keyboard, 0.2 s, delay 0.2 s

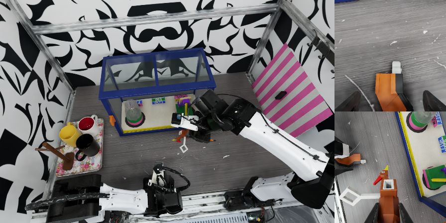R 66 630 325, -47 86 19, 13 -15 98, 26. L -55 851 214, 6 68 73, 100 0 -8, 78. Camera 889, -2 83 56, 100 3 0

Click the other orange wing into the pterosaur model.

R> x26 L> a1 f5 w4
